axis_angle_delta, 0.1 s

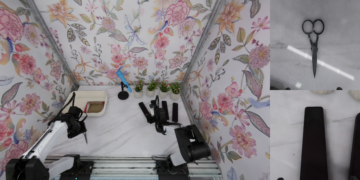R 362 -194 70, 76 31 -57, 38 -92 0, 72. L 192 315 108, 12 7 -99, 48 -88 0, 51. Camera -112 -68 870, 68 0 -73, 0 -100 0

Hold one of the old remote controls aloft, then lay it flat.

right position: -0.3 0.2 -0.4; rotation: 0.09 0.20 0.98 1.1; gripper: 7.2
left position: -0.1 0.0 0.0; rotation: -0.09 0.94 -0.33 0.7; gripper: 5.0
